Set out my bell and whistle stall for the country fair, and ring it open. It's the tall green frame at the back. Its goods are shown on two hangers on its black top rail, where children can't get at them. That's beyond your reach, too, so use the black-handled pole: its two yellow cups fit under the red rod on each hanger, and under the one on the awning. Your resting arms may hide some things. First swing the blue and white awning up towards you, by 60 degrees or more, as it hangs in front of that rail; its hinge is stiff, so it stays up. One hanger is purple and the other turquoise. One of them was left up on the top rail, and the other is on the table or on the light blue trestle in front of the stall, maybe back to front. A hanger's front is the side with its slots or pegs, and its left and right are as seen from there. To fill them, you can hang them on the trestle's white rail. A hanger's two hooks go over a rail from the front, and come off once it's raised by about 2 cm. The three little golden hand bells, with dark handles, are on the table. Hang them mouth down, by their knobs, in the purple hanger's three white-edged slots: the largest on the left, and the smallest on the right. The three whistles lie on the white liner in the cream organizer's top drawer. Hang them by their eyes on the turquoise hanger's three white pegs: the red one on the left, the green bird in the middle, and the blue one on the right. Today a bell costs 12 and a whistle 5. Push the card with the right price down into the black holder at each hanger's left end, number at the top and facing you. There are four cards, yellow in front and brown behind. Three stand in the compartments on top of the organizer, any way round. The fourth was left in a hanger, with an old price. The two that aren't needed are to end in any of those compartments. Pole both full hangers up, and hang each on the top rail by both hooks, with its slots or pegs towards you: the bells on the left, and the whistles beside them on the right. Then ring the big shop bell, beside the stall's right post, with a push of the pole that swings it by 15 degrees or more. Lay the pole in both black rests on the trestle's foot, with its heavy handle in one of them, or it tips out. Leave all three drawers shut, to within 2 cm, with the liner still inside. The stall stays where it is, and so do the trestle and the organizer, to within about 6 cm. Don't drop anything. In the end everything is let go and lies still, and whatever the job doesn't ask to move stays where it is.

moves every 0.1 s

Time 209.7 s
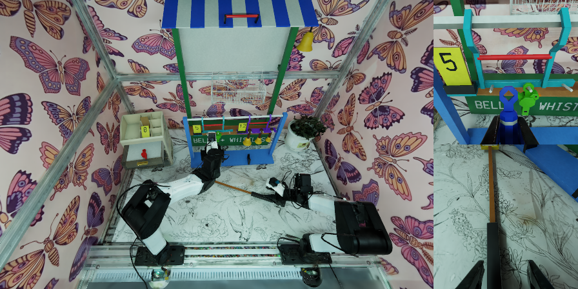C551 R561715342428558537542495590042 L495665386495513599600500505015

R494509490495491502500 L534494508523496498500
R485513489494492503500 L535492507524497498500
R485509491495494504500 L538491508524498498500
R489503494498495504500 L540492508523498498500
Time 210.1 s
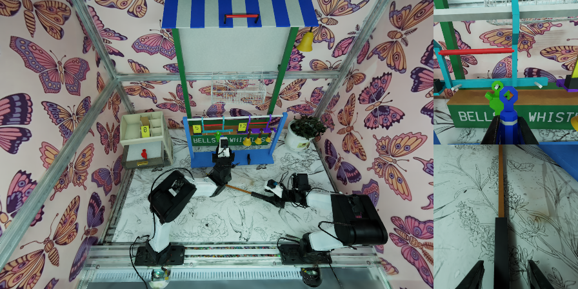C551 R560718340426560530536498593042 L508670389494494600600502506015

R494500497499497503500 L536495510520499498500
R494499496499498503500 L532499511516500498500
R494499496498498504500 L516498514512499498500
R494499496498498504500 L505499517508498498500
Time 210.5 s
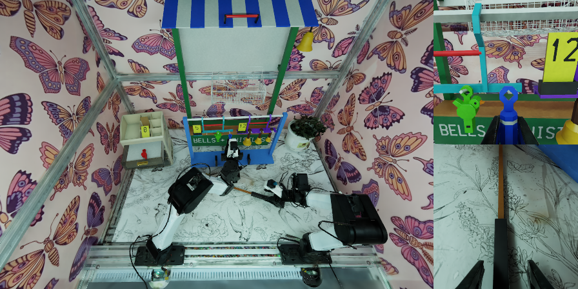C551 R560718340426560530536497593042 L517672392494482598600501507015

R495500496498498503500 L501498512505499499500
R496500496498499502500 L501500508504500500500
R498500497 L501504505
L502505504
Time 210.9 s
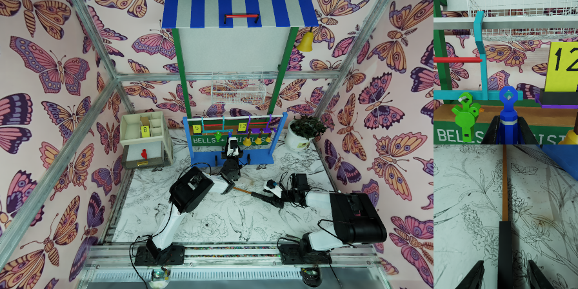C551 R558718339424559528534499594042 L517670394492479597600499508015

L503506504
L504507504
L503506504
L502502503
